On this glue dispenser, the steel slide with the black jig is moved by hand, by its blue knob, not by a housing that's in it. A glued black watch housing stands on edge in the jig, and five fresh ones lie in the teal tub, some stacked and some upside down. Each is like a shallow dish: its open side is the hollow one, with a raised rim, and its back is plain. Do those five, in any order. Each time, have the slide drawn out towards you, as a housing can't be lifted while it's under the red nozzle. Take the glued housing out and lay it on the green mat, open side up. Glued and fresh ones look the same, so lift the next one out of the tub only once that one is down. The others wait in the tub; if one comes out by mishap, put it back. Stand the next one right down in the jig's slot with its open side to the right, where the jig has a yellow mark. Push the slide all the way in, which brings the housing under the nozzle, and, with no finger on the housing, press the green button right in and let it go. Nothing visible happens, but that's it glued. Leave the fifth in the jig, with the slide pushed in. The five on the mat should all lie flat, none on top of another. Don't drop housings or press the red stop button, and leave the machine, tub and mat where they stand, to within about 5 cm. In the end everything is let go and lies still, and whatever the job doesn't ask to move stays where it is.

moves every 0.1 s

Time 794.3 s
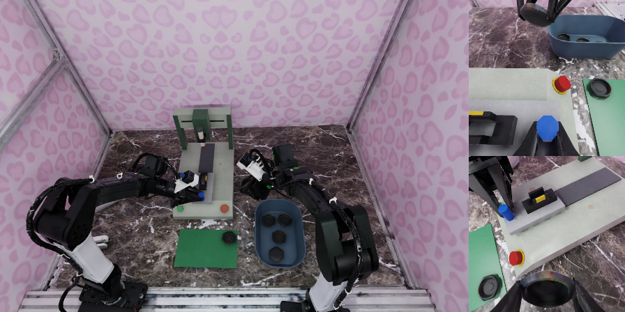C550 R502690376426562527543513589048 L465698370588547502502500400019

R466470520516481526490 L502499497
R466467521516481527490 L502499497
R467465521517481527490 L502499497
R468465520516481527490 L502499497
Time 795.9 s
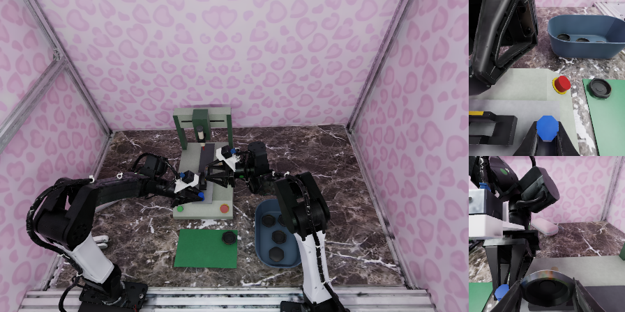C550 R470685387400507500500506600048 L465698370588547502502500400019

R486493506504501502490 L502499497
R485495505504501502490 L502499497
R485494505504501502490 L502499497
R487493505504501502490 L502499497
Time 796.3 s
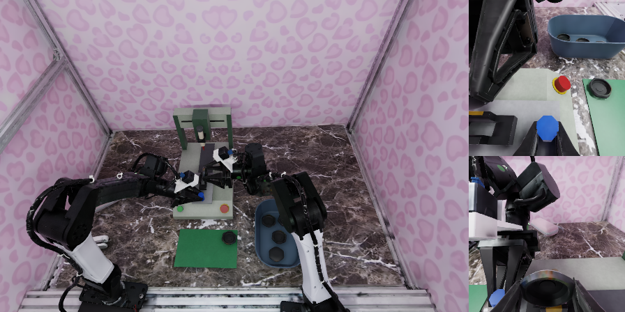C550 R467687387400507500501506600048 L465698370588547502502500400019

R489492506504501502490 L502499497
R492491506504501502490 L502499497
R493490506504501502490 L502499497
R493490505503501502490 L502499497
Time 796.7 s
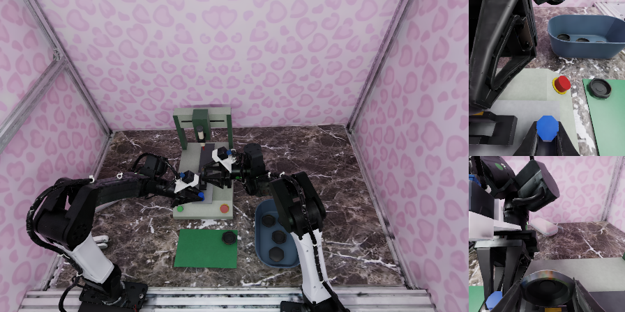C550 R467687387400507501501505600048 L465698370588547502502500400019

R493490505503500502490 L502499497
R493490504503500502490 L502499497
R494491503503500502490 L502499497
R496495501 L502499497
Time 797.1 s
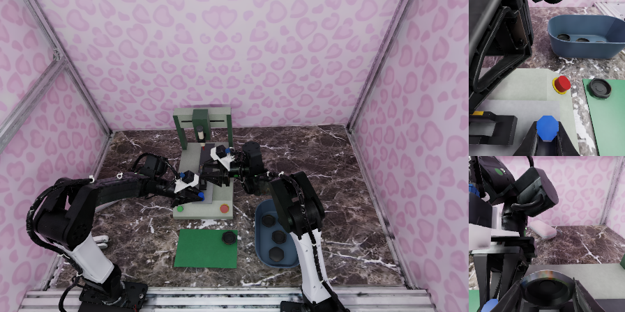C550 R465685388400506501501503600048 L465698370588547502502500400019

R499498501 L502499497
L502499497
L502499497
L502499497
R500507501 L502499497
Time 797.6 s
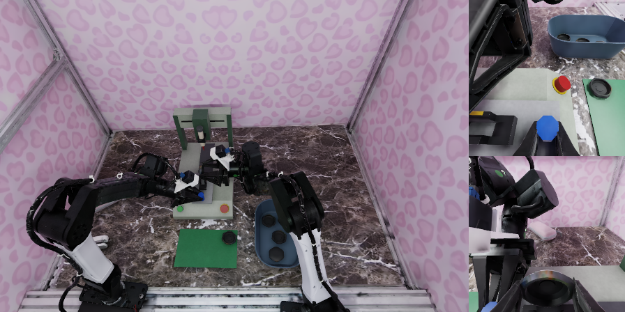C550 R465684388400505501501502600048 L465698370588547502502500400019

R500513501 L502499497
R500517501 L502499497
R501518500 L502499497
R501511499 L502499497
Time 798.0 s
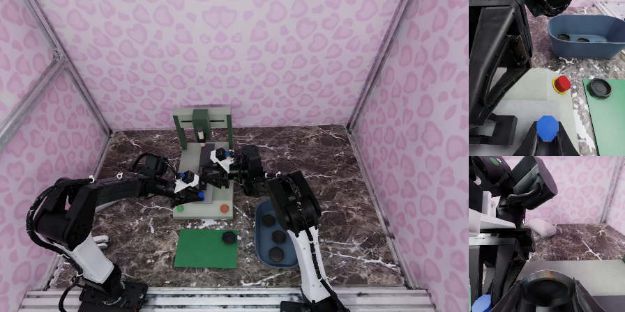C550 R464689389400505501501503600048 L465698370588547502502500400019

R501509499 L502499497
R501509499 L502499497
R502512498 L502499497
R502514498 L502499497
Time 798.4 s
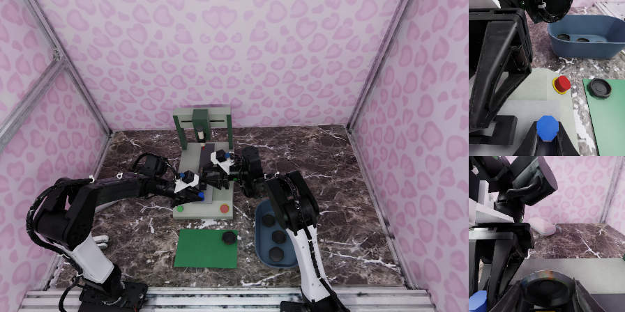C550 R464691389400505501501502600048 L465698370588547502502500400019

R502513498 L502499497
R502513498 L502499497
R502512497 L502499497
R502509497 L502499497
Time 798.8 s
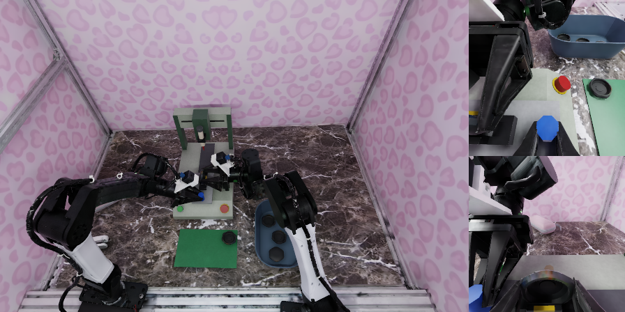C550 R464694389400505501501501600048 L465698370588547502502500400019

R502506497 L502499497
R502506497 L502499497
R502506497 L502499497
R502506497 L502499497
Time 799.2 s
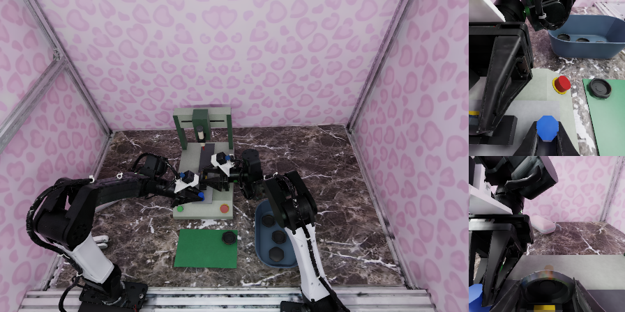C550 R464694389400505501501501600048 L465698370588547502502500400019

R502505497 L502499497
R501504498 L502499497
R501502499 L502499497
L502499497
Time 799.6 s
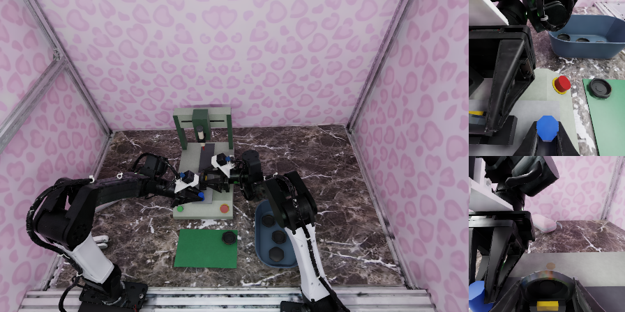C550 R465695388400505501501502600048 L465698370588547502502500400019

L502499497
R501499500500500500520 L501499499
R501498500500500500520 L500500500
R511496500500500500515
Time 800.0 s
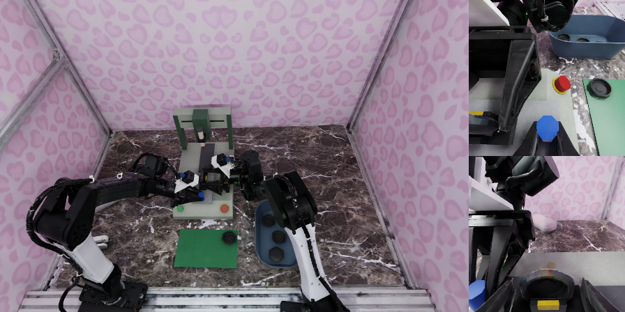C550 R465696388400505501501503600067 L465698370588547502502500400019

R520494500
R533491498501500498500
R543484499502499497500
R536481498502499497500
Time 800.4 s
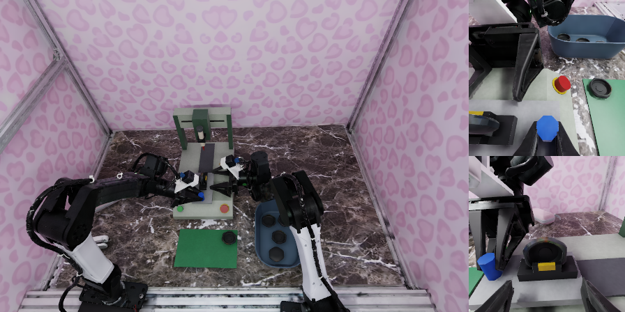C550 R475698389400508503504507600067 L465698370588547502502500400019

R535475496504497497500 L500500510
R535475492504496496500 L500500521
R532479490503495496500 L500499524
R521482490503496498500 L500499528
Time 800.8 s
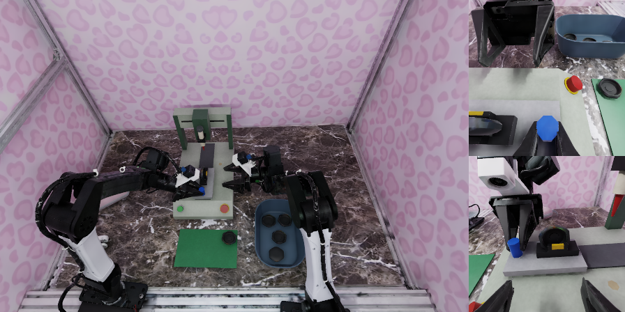C550 R485696389401513504504506600067 L465698376588547502502500400019

R510483493503496500500 L500499530
R502482494504496501500 L500499533
R499479495504496502500 L500499530
R498478496505496502500 L500499523
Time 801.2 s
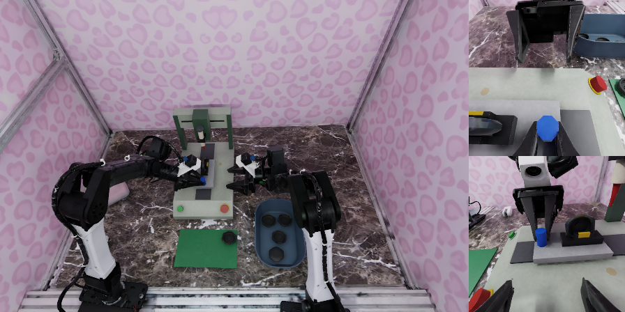C550 R488697388401515503504507600067 L465698387588548502502500400019

R498477497505496502500 L500499518
R498477498505497502500 L500499515
R499481499505498502500 L500499513
R499490499503499501500 L500499511
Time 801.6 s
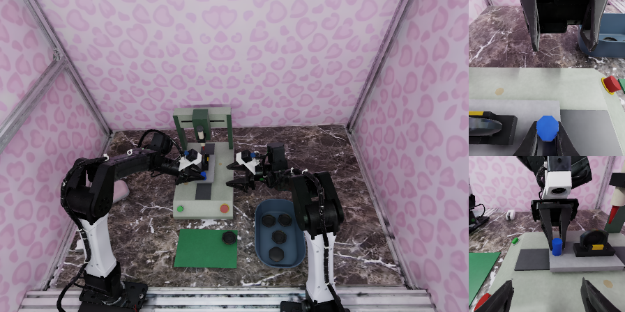C550 R488691387401513501502503600067 L465698393588548502502500400019

L500499508
R499503501 L500499507
R499503501 L500500508
R499503501 L500500509
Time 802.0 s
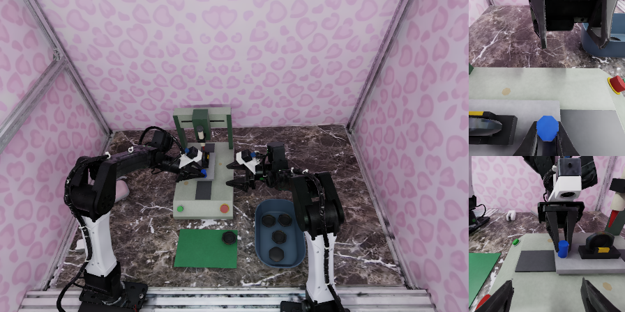C550 R487691387401513501501502600067 L465698395588548502502500400019

R499504501 L500500507
R499504501 L500500504
R499503501 L500500504
R500503501 L500499504
